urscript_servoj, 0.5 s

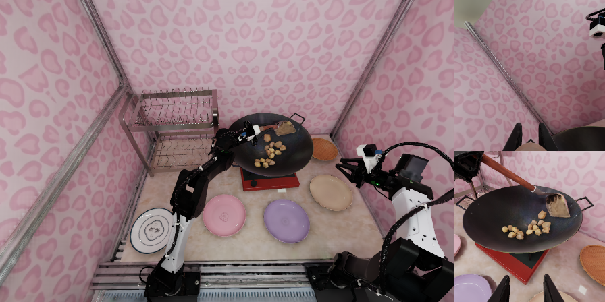R joints -37 71 61 -36 -68 -43, 319 -347 290, 75 59 -28, 62 -79 -2, 30. L joints -28 133 107 60 52 12, 464 -91 364, 9 -93 35, -75 -29 -60, 18. Camera -96 80 871, 66 0 -75, -3 -100 -3
servoj([-0.6371, 1.2342, 1.0584, -0.6234, -1.1800, -0.7478]) # right
rq_move(173) # right
servoj([-0.4961, 2.3151, 1.8607, 1.0551, 0.9022, 0.2059]) # left
rq_move(206) # left

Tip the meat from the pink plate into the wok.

rq_move(171) # right
servoj([-0.5092, 2.2332, 1.6785, 0.9470, 0.9339, 0.2257]) # left
rq_move(255) # left
